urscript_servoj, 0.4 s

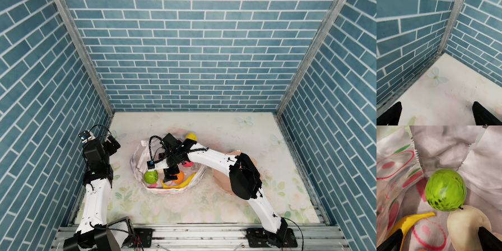R joints 54 133 114 -46 -22 -51, 267 175 78, -8 54 -84, 95 31 10, 94. L joints 21 61 39 1 -3 -19, 338 440 222, 85 38 -36, 49 -83 28, 94. Camera -125 53 886, 65 0 -76, 0 -100 0
servoj([0.9456, 2.3151, 1.9837, -0.8066, -0.3910, -0.8960]) # right
rq_move(0) # right
servoj([0.3594, 1.0584, 0.6817, 0.0118, -0.0610, -0.3251]) # left
rq_move(0) # left

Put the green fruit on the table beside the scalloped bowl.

servoj([0.9502, 2.3257, 2.0098, -0.8019, -0.4249, -0.9068]) # right
